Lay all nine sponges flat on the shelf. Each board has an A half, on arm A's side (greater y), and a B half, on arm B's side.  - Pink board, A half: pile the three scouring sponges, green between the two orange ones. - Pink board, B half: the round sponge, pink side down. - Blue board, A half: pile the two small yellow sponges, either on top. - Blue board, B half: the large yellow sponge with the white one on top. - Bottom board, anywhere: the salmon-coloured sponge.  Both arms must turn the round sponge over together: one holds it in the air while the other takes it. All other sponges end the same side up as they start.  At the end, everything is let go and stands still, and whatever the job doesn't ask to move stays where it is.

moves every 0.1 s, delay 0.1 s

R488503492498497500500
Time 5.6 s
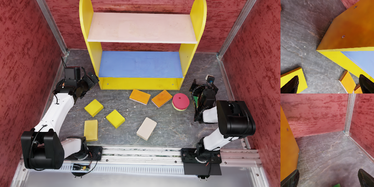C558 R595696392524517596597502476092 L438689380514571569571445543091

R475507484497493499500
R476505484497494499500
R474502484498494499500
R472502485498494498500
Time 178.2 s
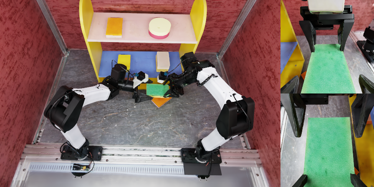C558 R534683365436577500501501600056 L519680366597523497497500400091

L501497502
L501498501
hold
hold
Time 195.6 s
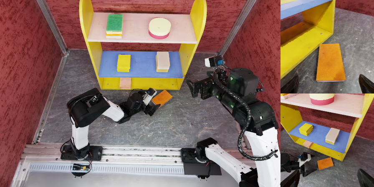C558 R559631350463543582591500541090 L525712370570540559564502423091

L501502499
hold
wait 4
L507510504499499500494
L513518508499499500494
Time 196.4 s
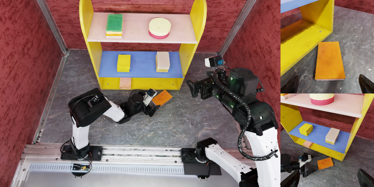C558 R559631350463543582591500541090 L525713370570540558563502422090

L513516508
L514509512
L514500514502499495500
L515501515503499495500
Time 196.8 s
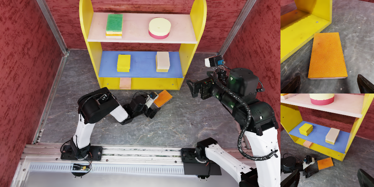C558 R559631350463543582591500541090 L527722370569545557562502422086

L512503513502499496500
L511501511501499497500
L510496510502499497500
L509495509502499496500
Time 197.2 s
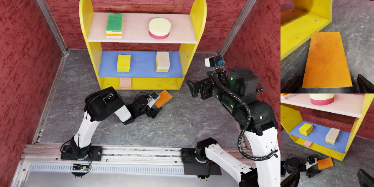C558 R559631350463543582591500541090 L530726372570544557562502422086

L508497509502499497500
L507500509
L508500509
L507497509501499497500
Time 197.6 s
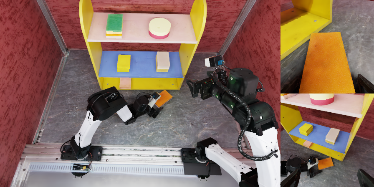C558 R559631350463543582591500541090 L531728373570543557562502422086

L506495508501499497500
L504495506
L504495505
L504495505
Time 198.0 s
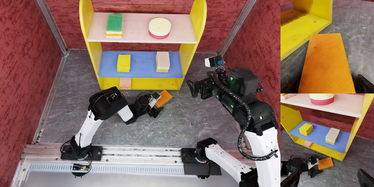C558 R559631350463543582591500541090 L532728374570542557562502422086

L504495505
L503496504
L502498502
hold
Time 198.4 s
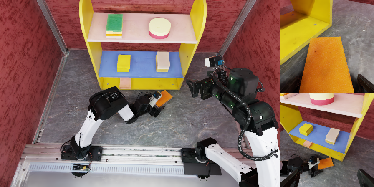C558 R559631350463543582591500541090 L533727375571541558562502422086

hold
hold
L499500501500499500493
L499500501500499500493
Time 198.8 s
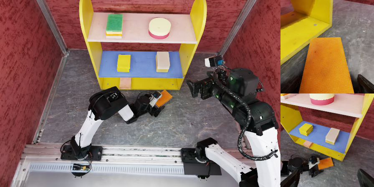C558 R559631350463543582591500541090 L534727375571541558563502422086

L499500501500500501486
L499500501500500501486
L499500500500500501486
L499500500500500501486
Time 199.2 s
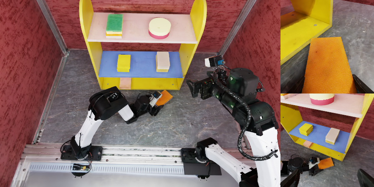C558 R559631350463543582591500541090 L534726375571540558563501422066

L498485499500500501486
L498469497499499501486
L493448489499498501486
L489430481499497500493
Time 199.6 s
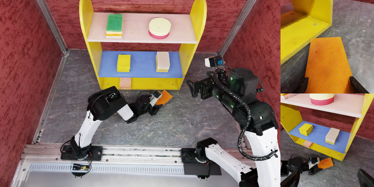C558 R559631350463543582591500541090 L533724375570542557563501422057

L479428475498494501493
L472439469496492503493
L464451473494490506490
L458458480493487508490
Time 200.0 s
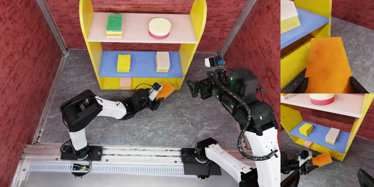C558 R559631350463543582591500541090 L530695369570537561566500425057

L455459487493486508490
L455455492494485507490
L456448495496484505490
L455444494497484504490
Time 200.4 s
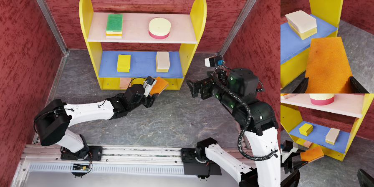C558 R559631350463543582591500541090 L519678365561541568574499433057

L454445493497483504490
L453446492497483504490
L453447492498482504490
L451448492499481504490
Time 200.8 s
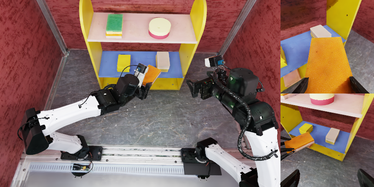C558 R559631350463543582591500541090 L509656365551540576584497445057

L450448491500480504490
L449447492501480504490
L448446494502478504490
L447446497503477504490
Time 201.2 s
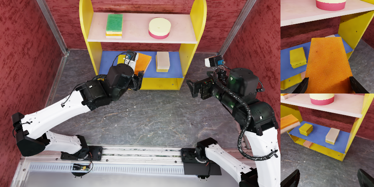C558 R559631350463543582591500541090 L498636363538537585592497460057

L448449505503476505490
L450456513503475506490
L450462523503474507490
L448465530503473506490
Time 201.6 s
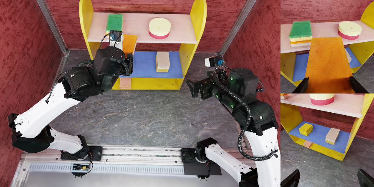C558 R559631350463543582591500541090 L486614366520531593598495480056

L461480521501481506490
L476494508499489506490
L488506498498495506490
L492507497498497505490
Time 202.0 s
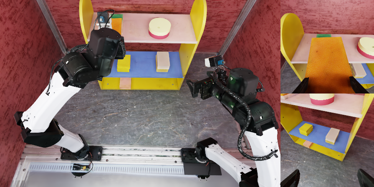C558 R559631350463543582591500541090 L476605373503528596600497498056

L494505497498498504490
L495505498498498504490
L496504498499498503490
L497501499
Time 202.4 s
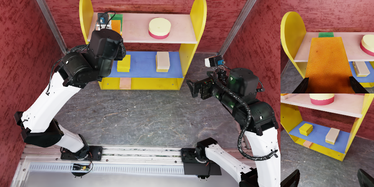C558 R559631350463543582591500541090 L475606373501529596600499499056

hold
hold
hold
hold
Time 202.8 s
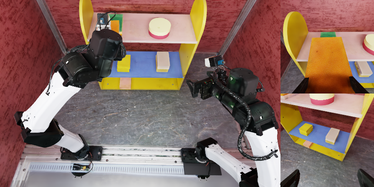C558 R559631350463543582591500541090 L474607373498529596600501501056

hold
L500500515
L500500530
L502499528
L507497532501504499490
L509494535502506498490
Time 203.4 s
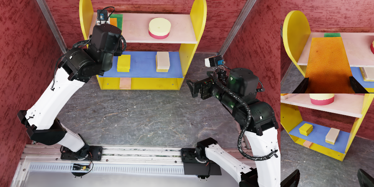C558 R559631350463543582591500541090 L472609380494531595600503505056

L506490542503505498490
L507490546503505498490
L510491546502506498490
L509492539502506498490
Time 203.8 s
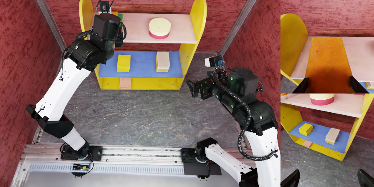C558 R559631350463543582591500541090 L472609393494532595600502506056

L508492533503506498490
L507492527503506499490
L507489521504505498490
L506490516504504498490
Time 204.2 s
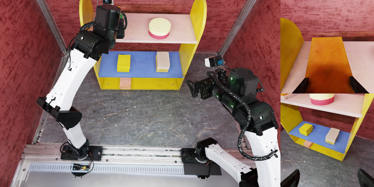C558 R559631350463543582591500541090 L472609403495533594600502504056

L506494512503504499490
L505498509503504499490
L504500507504503498490
L504501506503503498490
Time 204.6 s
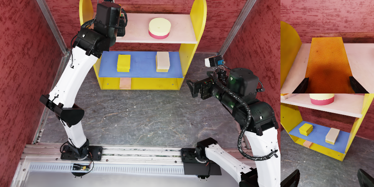C558 R559631350463543582591500541090 L473610406496533594600502503056

L502499502503503498490
L500490499506503497490
L499491498506503497490
L499492498506503497490
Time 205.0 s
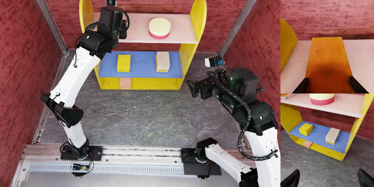C558 R559631350463543582591500541090 L474615407496535594600503503056

L499491498506503497490
L499489498506502497490
L499487498505502497490
L499486498505502498490
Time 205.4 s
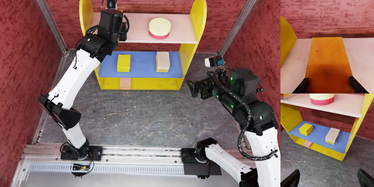C558 R559631350463543582591500541090 L474617407497534594600503502056

L499486498505502498490
L499486498504502498490
L499487498504502498490
L498488498504502498490
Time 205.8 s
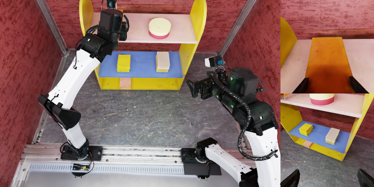C558 R559631350463543582591500541090 L474617408497533594600502502056

L499489498503502498490
L499493498
hold
L502502501
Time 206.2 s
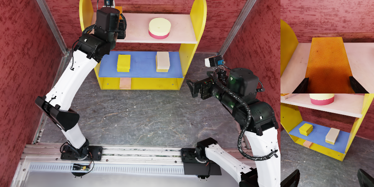C558 R559631350463543582591500541090 L474613407499530595600500501056

L501503501
L501502501
L500502501
L500502501
L500502501
L500502501
L500502501
L500502501
L500502501500500501536
L501502501500500501536
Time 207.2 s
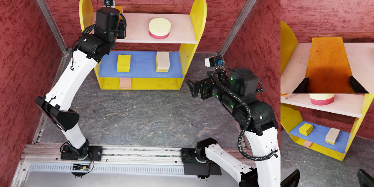C558 R559631350463543582591500541090 L474613407500530595600500500063

L501502501500500501523
hold
L501498489
L501495477
